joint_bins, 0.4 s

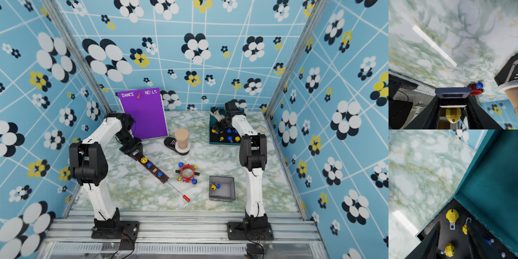R joints 6 136 117 -41 -20 -30, 567 -191 71, 42 38 -82, 65 -76 -1, 46. L joints -2 113 96 -85 17 -52, 322 247 115, -23 -28 -93, 79 -62 -1, 40. Camera -110 -53 880, 63 1 -78, 1 -100 0

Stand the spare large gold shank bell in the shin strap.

128 135 124 139 128 128 129 128 128 128 128 128 128 0
